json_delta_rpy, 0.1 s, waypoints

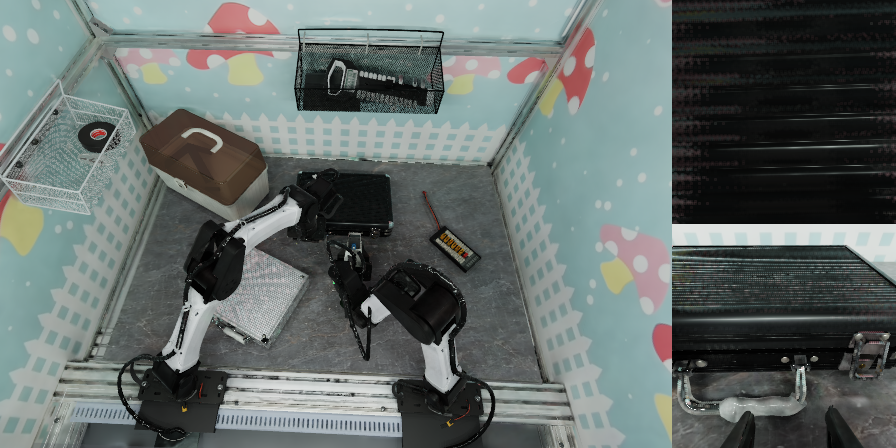R 369 -96 46, 95 -3 -32, -3 -100 2, 41. L 409 38 36, 19 1 -98, -3 -100 -1, 24. Camera -108 -49 945, 53 1 -85, 4 -100 2

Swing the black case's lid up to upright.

{"right": {"position": {"x": 4.0, "y": -0.6, "z": 10.6}, "rotation": {"roll": 1.1, "pitch": -4.0, "yaw": -1.6}}, "left": {"position": {"x": -19.3, "y": 1.5, "z": -4.7}, "rotation": {"roll": -0.9, "pitch": 5.7, "yaw": 0.8}, "grip": 0.00}}
